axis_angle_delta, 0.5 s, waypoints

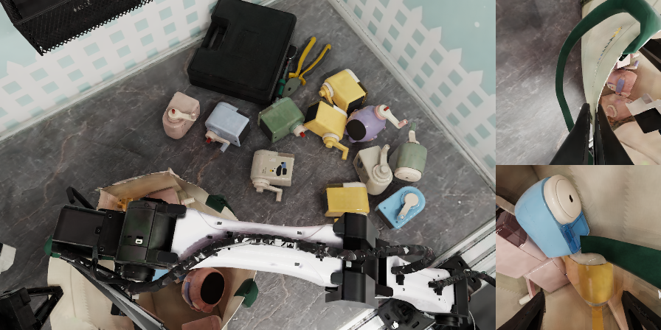R 371 96 144, 38 13 -91, 55 76 34, 76. L 335 233 194, 20 -59 -78, -31 -79 52, 3. Camera 160 1 820, 29 -18 -94, -53 -85 0

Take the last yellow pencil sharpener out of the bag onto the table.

right position: 0.7 0.4 -0.1; rotation: 0.20 -0.97 -0.11 1.5; gripper: 7.7
left position: 0.0 0.0 0.0; gripper: 0.0
